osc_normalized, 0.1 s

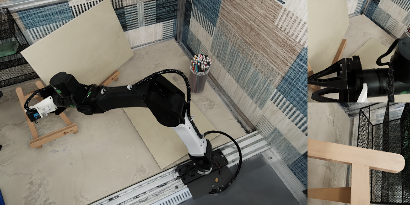R 403 172 223, 65 70 -31, 41 2 91, 42. L 307 240 380, 50 -80 -32, -73 -59 35, 0. Camera -209 -4 863, 54 -24 -81, -40 -92 0

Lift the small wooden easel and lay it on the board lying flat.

[0.028, 0.031, -0.007, -0.003, 0.001, -0.010, 0.09, 0.000, 0.000, 0.000, 0.000, 0.000, 0.000, 1.00]
